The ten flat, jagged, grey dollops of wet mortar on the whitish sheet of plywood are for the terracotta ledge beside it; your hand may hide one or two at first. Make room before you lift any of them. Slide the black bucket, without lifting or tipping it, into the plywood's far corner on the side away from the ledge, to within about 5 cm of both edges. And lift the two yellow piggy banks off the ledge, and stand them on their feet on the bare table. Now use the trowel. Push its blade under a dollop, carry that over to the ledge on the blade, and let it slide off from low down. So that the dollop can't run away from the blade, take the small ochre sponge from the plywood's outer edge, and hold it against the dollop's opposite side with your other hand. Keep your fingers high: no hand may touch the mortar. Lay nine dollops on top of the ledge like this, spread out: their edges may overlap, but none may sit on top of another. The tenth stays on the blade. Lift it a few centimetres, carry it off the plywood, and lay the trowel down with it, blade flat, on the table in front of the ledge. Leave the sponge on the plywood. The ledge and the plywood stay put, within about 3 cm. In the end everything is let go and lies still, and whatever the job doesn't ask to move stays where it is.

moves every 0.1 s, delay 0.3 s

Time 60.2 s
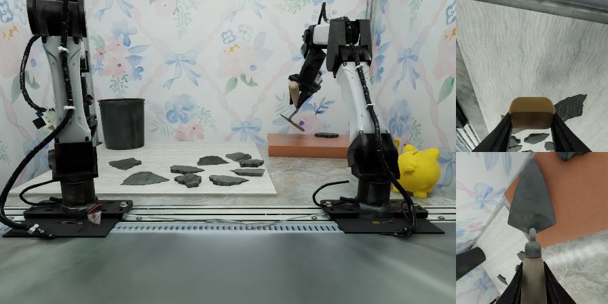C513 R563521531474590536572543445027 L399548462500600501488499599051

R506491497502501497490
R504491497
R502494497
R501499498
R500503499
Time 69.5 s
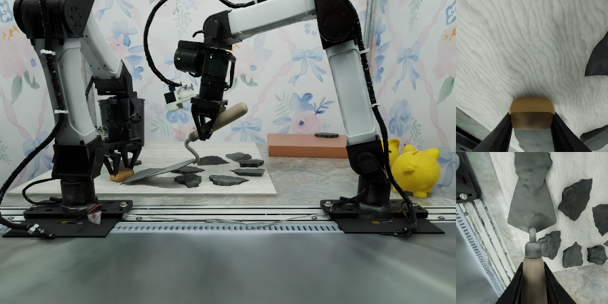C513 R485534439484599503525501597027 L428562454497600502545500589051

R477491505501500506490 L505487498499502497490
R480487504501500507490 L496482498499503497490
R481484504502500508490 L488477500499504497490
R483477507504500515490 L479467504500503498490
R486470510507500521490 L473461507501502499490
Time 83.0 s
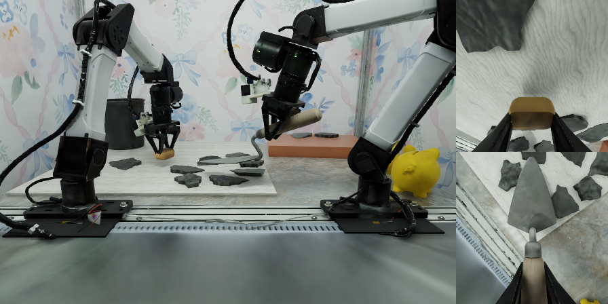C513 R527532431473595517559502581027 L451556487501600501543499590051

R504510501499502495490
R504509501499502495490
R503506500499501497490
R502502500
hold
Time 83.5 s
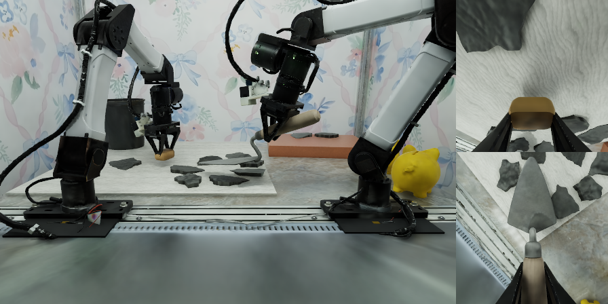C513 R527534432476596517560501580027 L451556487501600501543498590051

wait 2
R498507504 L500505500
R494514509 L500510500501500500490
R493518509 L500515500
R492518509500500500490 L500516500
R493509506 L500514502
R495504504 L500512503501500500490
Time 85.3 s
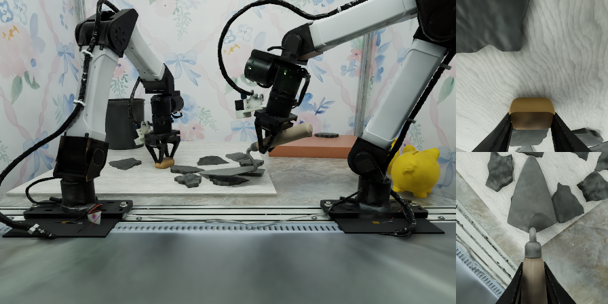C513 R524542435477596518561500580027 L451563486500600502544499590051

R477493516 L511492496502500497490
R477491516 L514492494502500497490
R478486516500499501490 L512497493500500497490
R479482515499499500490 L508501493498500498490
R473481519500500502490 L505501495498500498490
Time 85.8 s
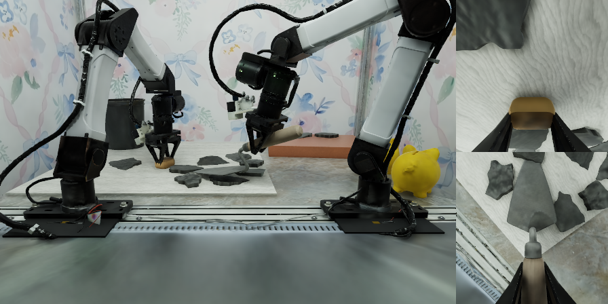C513 R519542439478596518560499580027 L452563485499600503543498590051

R469482521501500504490 L505500495498500497490
R465484524502500506490 L505497494498500497490
R463485526503500506490 L505494493498500498490
R465486525502500505490 L506486496499500497490
R466486524502500505490 L507478498501500497490
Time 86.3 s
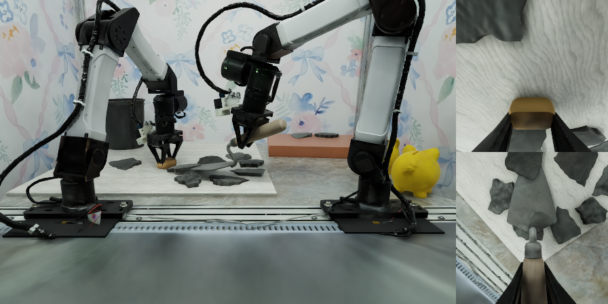C513 R510540446480597516560499580027 L453563485498600503544498590051

R470487521502500504490 L507477499501500496490
R474488518501500504490 L507476499501500496490
R478489515501500504490 L508477497500501495490
R480490514502500504490 L508479495499501495490
R483483510502500506490 L499475499499502495490
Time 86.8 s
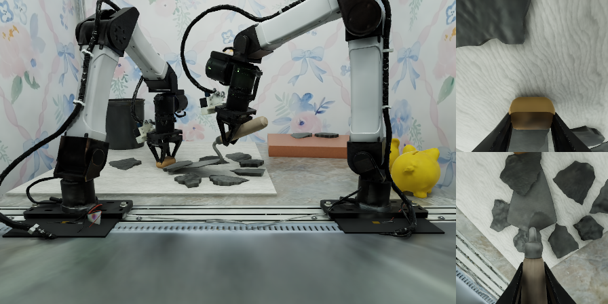C513 R501540453481597515560499580027 L452561485496600503543499590051

R485477509503500507490 L491469504499503495490
R490472505507500511490 L482464512499502496490
R495470502511501514490 L476463517498501497490
R502481497510500513490 L481469515499501497490
R506489494507500511490 L488479509499501497490
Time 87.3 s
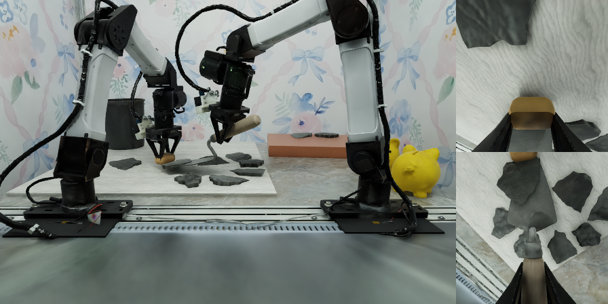C513 R498539456480597516560499580027 L450556486498600501543500590051

R500490500506500509490 L496491499497502498490
R493489503505500508490 L500496497497502498490
R489484505505500508490 L502496499498502497490
R488481506505500508490 L502495501499502497490
R489482505505500508490 L502495501499502497490
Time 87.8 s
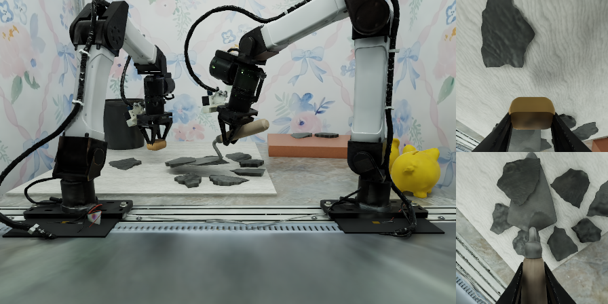C513 R503540453476595519560499580027 L444549490498600502542499591051

R490482504505500507490 L502495501499502497490
R491483504504500507490 L502496501
R493486504503500505490 L501498500
R495491503502500503490
R496495502
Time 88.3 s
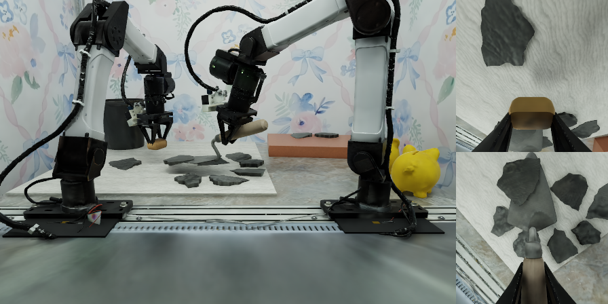C513 R501538454472594522560499580027 L445548491500600502544498590051

R497496501
R498497501
R498498501
hold
hold
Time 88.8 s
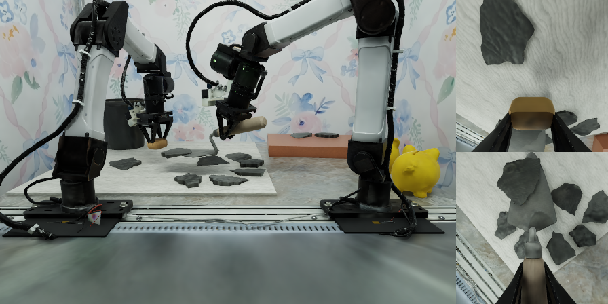C513 R500536455470592523560500580027 L445548490501600501544499590051

R501502499
R501503499
R501503499
R511502503499505498490
R521502506499510497490
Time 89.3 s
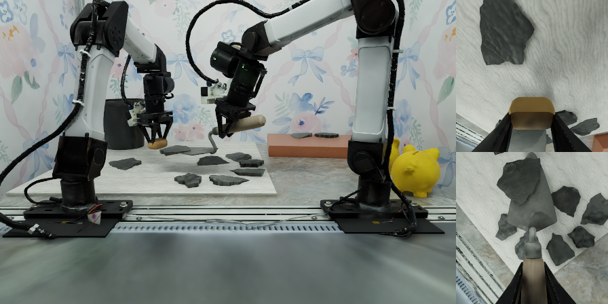C513 R500535455469592524560500580027 L445548490501600501544499590051

R530500512499515497490
R536498517499519498490
R538490526500523499490
R537485531501525501490
R537492533500525498490
R535497534499525497490
R533497536499525497490
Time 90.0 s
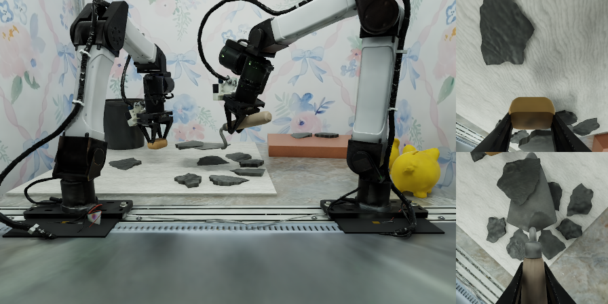C513 R510533463476592530577500563027 L445548490501600501544499590051

R533499537498525497490
R532501540498525497490
R533501541498526497490
R532502544498526498490
R531502546498526498490
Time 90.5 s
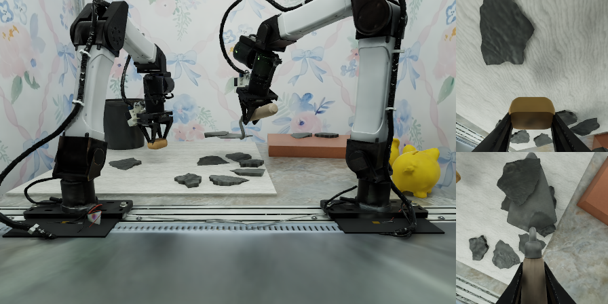C513 R520529477484592535592501540027 L445548490501600501544499590051

R531505548498525500490
R531507549498525501490
R529509549497525503490
R527511550496525505490
R527511552496525506490
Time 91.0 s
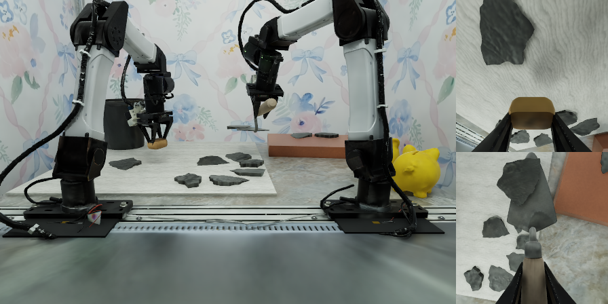C513 R529527496492592539599504511027 L445548490501600501544499590051

R528512553495525507490
R527510557496524509490
R525508561496523511490
R521508544495517516490
R517508525493512520490
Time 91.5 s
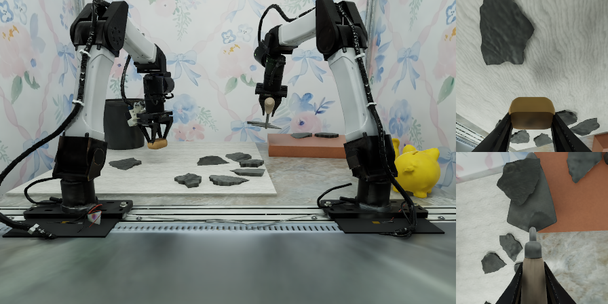C513 R539528520496591540597513480027 L445548490501600501544499590051

R512510502492506517490
R506509497493502514490
R499509497495500509490
R497509497496499506490
R497509497497499503490
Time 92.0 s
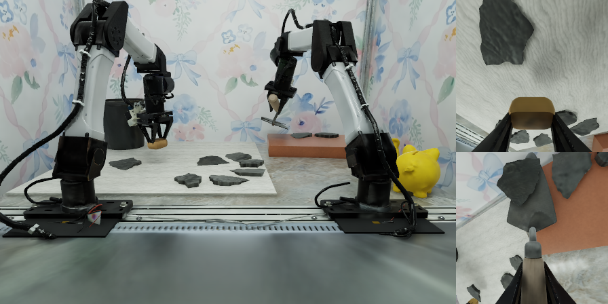C513 R547528533486591540588530462027 L445548490501600501544499590051

R500510497497499502490
R500507496494500508490
R499505495491501515490
R503501497491502518490
R507498500492503519490
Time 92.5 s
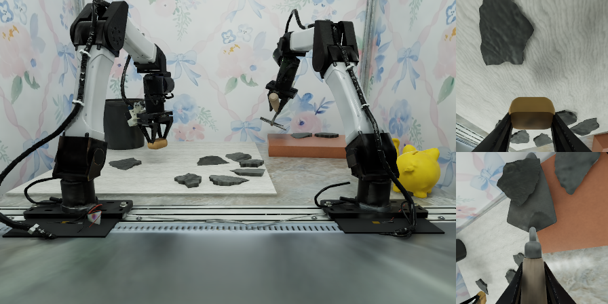C513 R545527533480590539586535463027 L445548490501600501544499590051

R499499499495503512490
R488501497497501506490
R475503494497499502490
R467501493498498502490
R464500494499499500490
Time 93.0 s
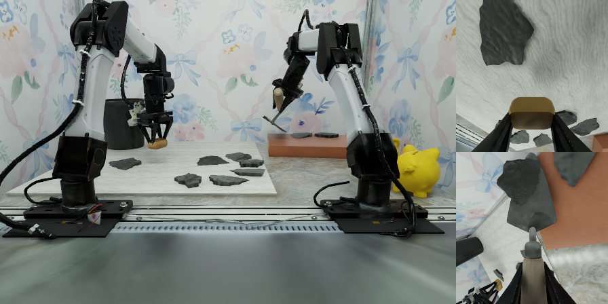C513 R548526533468588535577545456027 L445548490501600501544499590051

R467500496
R468496497503501497490
R468493497506501495490
R474500495504501495490
R479503495502500496490
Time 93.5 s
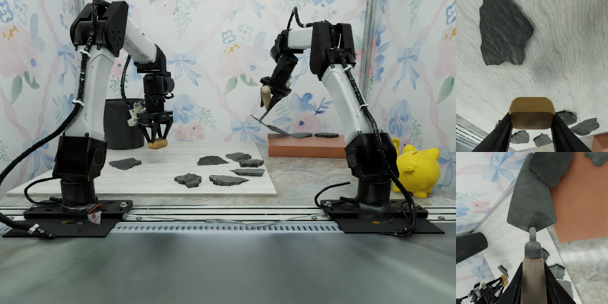C513 R534523531466587536578547459027 L445548490501600501544499590051

R493502497501501497490
R501501498
R506501500500502498490
R506501500
R505501499
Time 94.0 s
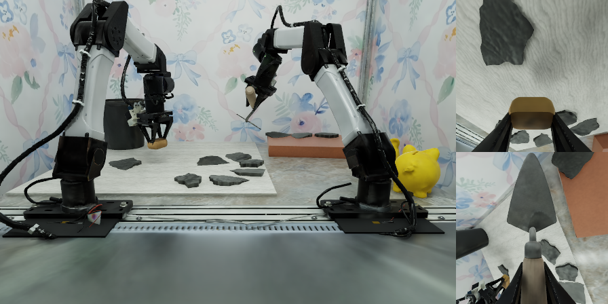C513 R523523529468587537580546462027 L445548490501600501544499590051

R505501499
R505501499
R504501498
R504500498
R503498499
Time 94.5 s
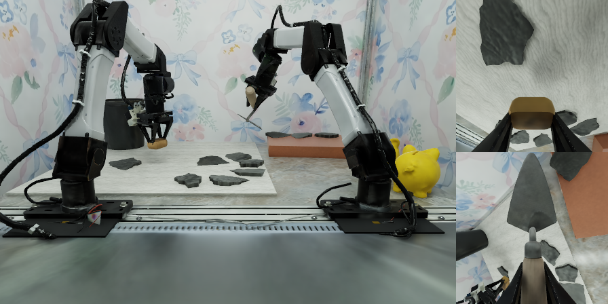C513 R524524530469587538580545461027 L445548490501600501544499590051

R502495500
R501494500
R500494500
R500494499
R499496500
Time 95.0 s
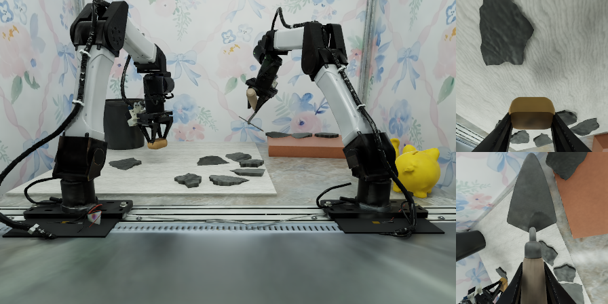C513 R525525529470588537580544460027 L445548490501600501544499590051

R499497500
hold
hold
hold
R500500486501495497490 L507500504500503500490
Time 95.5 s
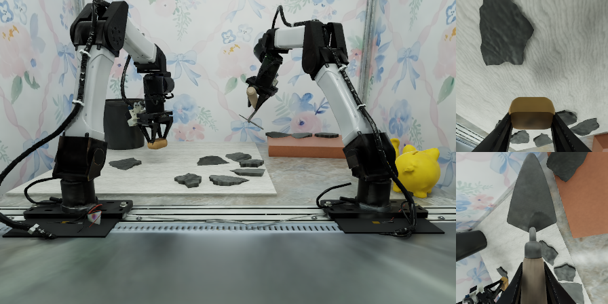C513 R525524529470588538580545460027 L445548490501600501544499590051

R501501472502489494490 L514500508500507500490
R504502444500481489490 L525501514499512501490
R506501427500476486490 L534504516497517501490
R503499418501471485490 L539505516496519501490
R501501416500469484490 L539505515496520502490
R503503421500469484490 L537504513495520502490
R506508424499469483490 L537504512495520502490
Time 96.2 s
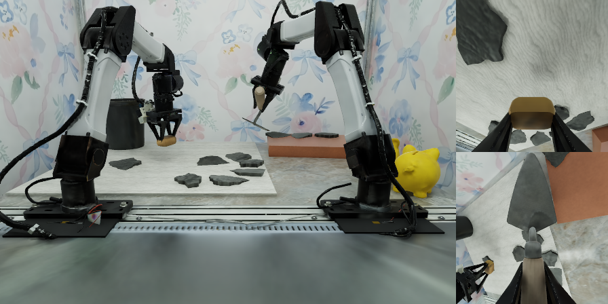C513 R529522508474591531591534476027 L455547499502600504555496583051

R510513424498470482490 L536505514496519502490
R511516424497470482490 L536507514496519502490
R513520425498471483490 L530513510496515502490
R515523427498471484490 L523519505496512502490
R517527429499472485490 L512523496494508503490
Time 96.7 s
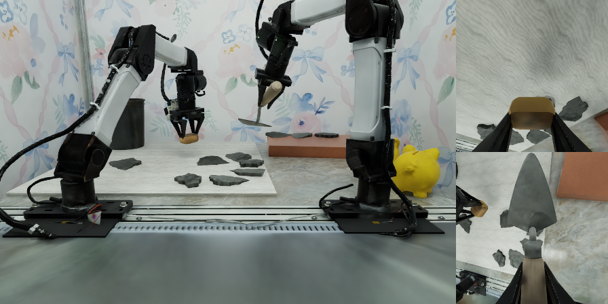C513 R530518478477594527597519514027 L471547510503600506573494569051

R518530432500473486490 L506522494494505502490
R514534439501475488490 L503518494496503502490
R510536445501477489490 L503514494497502501490
R502537464500484490490 L503512494497502501490
R496538480499491492490 L503509495498502501490
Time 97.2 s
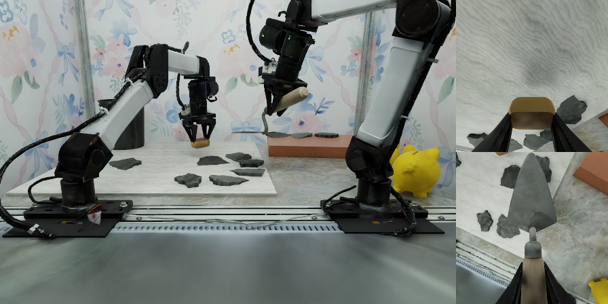C513 R534522450479595525587507549027 L477553513502600504578496562051

R494533494498497493490 L504507496
R495529499498500494490 L504507496
R497522501498501495490 L503507496
R499519500498501495490 L503507496
R501517499497501495490 L501507497
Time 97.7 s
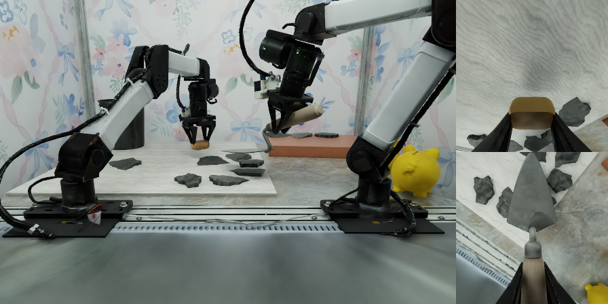C513 R533531440480595523578502562027 L477554513502600503578497562051

R502517498496501494490 L500504499
R502517497496501494490 L499503500
R503517496496501494490 L499502500
R503515496496501495490
R503509497498501496490
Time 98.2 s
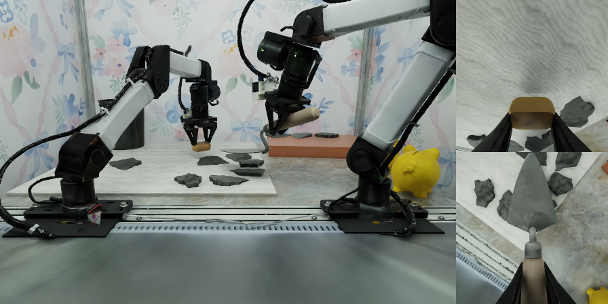C513 R532532440480595523578501562027 L478555512501600502579498561051

R501503499
hold
hold
hold
hold
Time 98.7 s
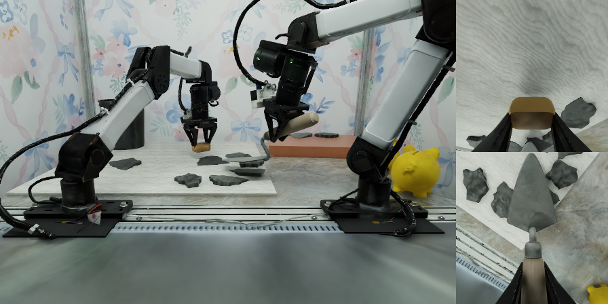C513 R533535440484596521579500561027 L478556512501600502580498561051

hold
R498508506 L500505500
R496515512500500501490 L500510501
R495519512 L499515500
R495518511500499501490 L499515500
R494509507 L499512500
R495504505 L500506502503500498490
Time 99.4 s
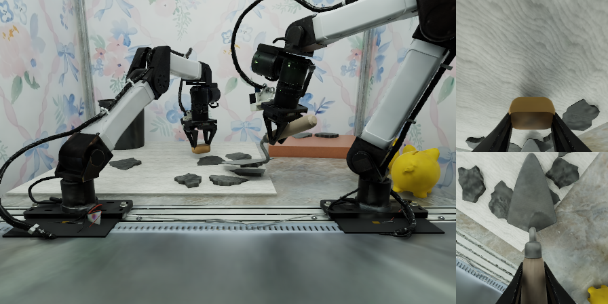C513 R532539441486597521580499560027 L478559511500600500580500561051

R498503502 L501498503503500498490
R500502501 L502497503503500498490
L506496500503499498490
L509494497503498498490
R498505500 L509496494502499498490
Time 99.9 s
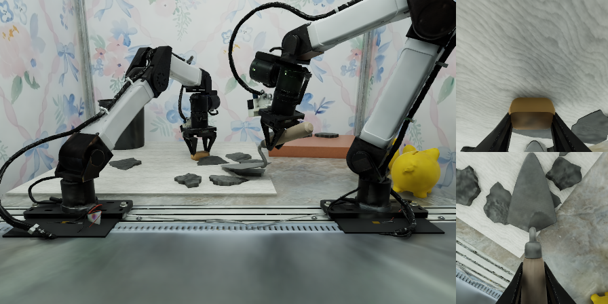C513 R531541443485596522579499561027 L477563510500600499580500560051

R497509501 L509497492501500499490
R491503507500499502490 L509497492
R487496511501499503490 L509497492
R485495514 L508497492
R484494515 L508497492
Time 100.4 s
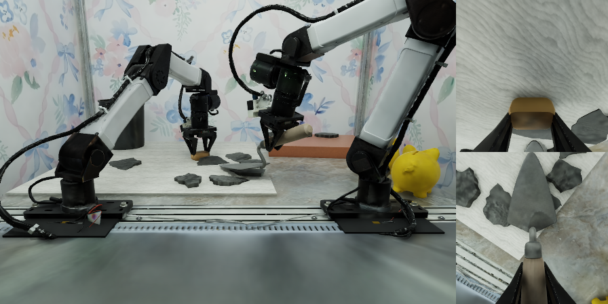C513 R530543445483596523579499562027 L477563510499600502580500560051

R484493517 L508497492
R484492518 L508497492
R485488518499500501490 L508497492
R486484517499500499490 L508497492
R484483520 L508497492
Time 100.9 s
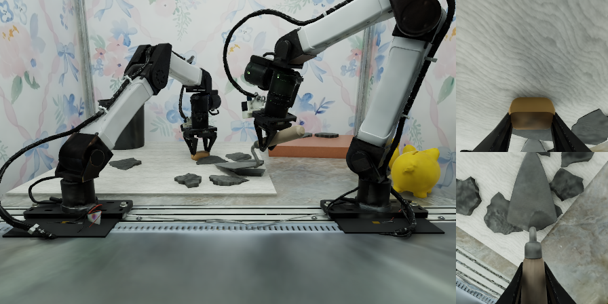C513 R526543449483596522579500562027 L478563510499600502580500560051

R482483522 L508498492
R479485526501500502490 L508494491
R477487529502500504490 L507491490498500498490
R477489528502500503490 L507488491498500498490
R478489526502500503490 L507484491498500498490
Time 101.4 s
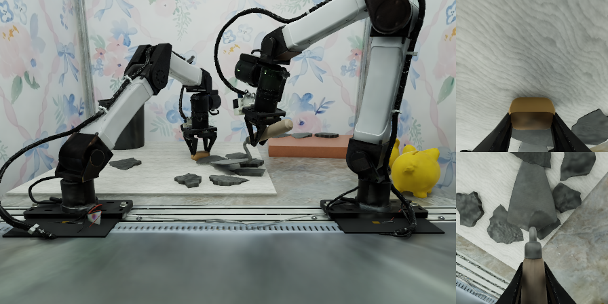C513 R521541456486597519579499562027 L478563510499600502580500560051

R478489525502500503490 L508482491498500497490
R480489524503500503490 L508482491498500497490
R483490520503500503490 L507484490498500497490
R485491518503500503490 L507485489497500497490
R487483515504500504490 L499483494497501498490
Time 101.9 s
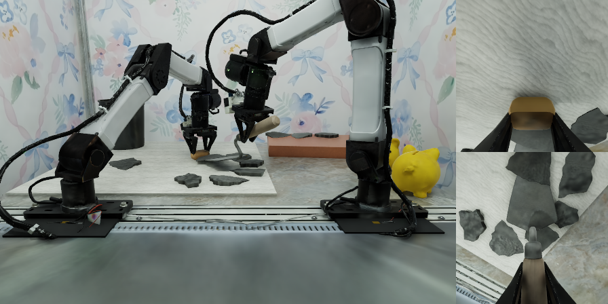C513 R515540464487598518579500562027 L477562510498600503580500560051

R487477515506500506490 L490480500497501498490
R489473512512501509490 L485474509499501497490
R492469508517502512490 L481472515500500497490
R497471502520502515490 L486471515502499496490
R502471497522503516490 L496471512504499495490
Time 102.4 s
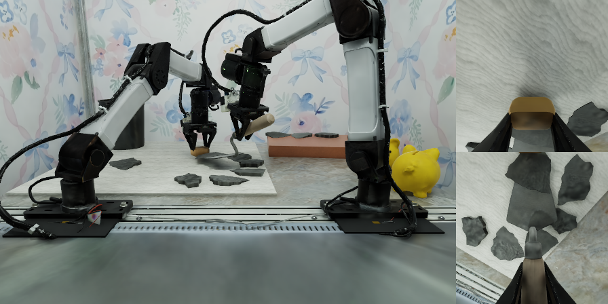C513 R512539467486597518579500562027 L476557511499600503581499559051

R501482497517501514490 L502480502502500496490
R498493499512500511490 L506488498500501497490
R493493506509501508508 L505494495498501497490
R490489509508501507500 L505494496499501497490
R488482511508501508500 L505495496499501497490
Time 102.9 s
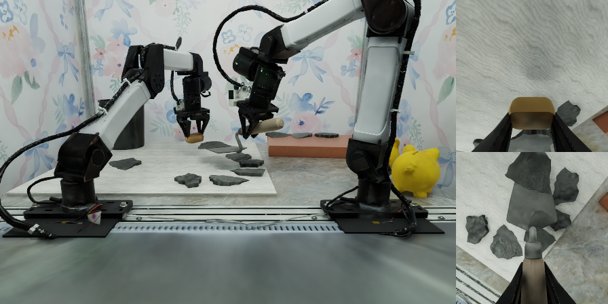C513 R517538462477592531579499562027 L471549518501600509579493561051

R488481510507501507500 L505496496499501497490
R488481510508501507500 L504496497
R489482509507501507500 L503496497
R490483509507501506500 L502496498
R492485507505501505500 L501496499
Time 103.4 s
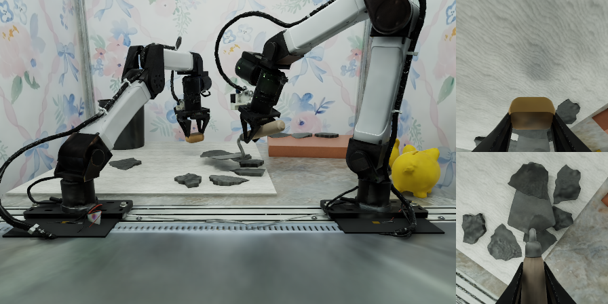C513 R517540463477592531579499562027 L472548517503600508579493561051

R495489505504501504500 L501496499
R497493503502500502490 L500496500
R498495502 L500496500
R498497501 L500496500
R499498501 L500496500
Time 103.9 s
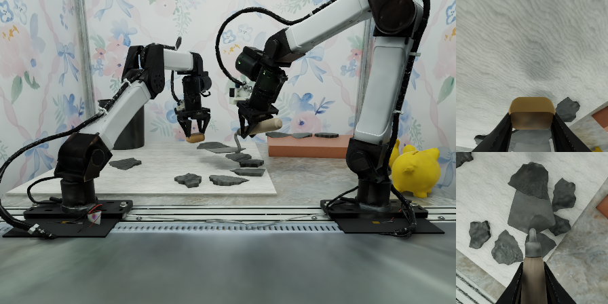C513 R515537464472589536579500561027 L473548517504600507579493561051

L500496501
L500497501
L500496501
L500496501
L500496501
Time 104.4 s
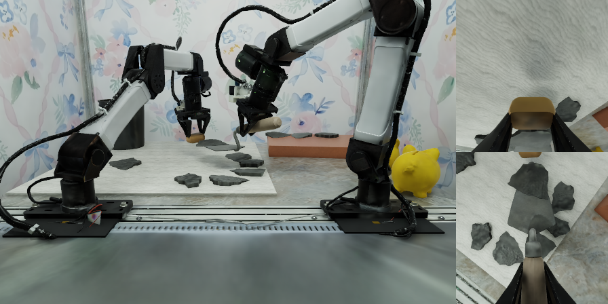C513 R515536465472588537579500561027 L473548517504600507579493560051

L500497501
L500497501
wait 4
R513500499498504498490
R525500499497508497490
R537496500497511496490
R547493502497514496490
R551486507498517497490
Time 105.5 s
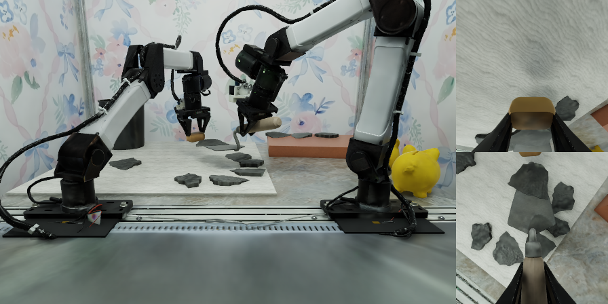C513 R516536465472589537579500561027 L473547517504600508579492560051

R552481511499518498490
R551484511497516499490
R548488510496514500490
R548494509496514501490
R547499508495513502490
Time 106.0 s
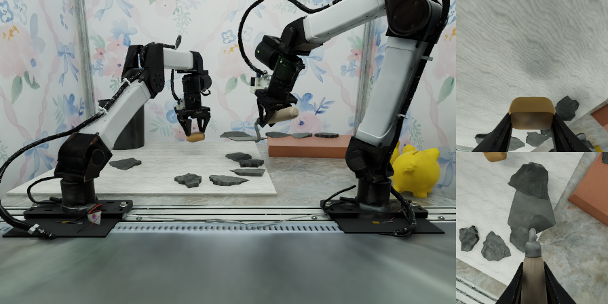C513 R533528470480588542590499544027 L473547517504600508579492560051

R546505514495514503490
R545509521496514503490
R544508524497514504490
R543508526497513505490
R542506529498513506490
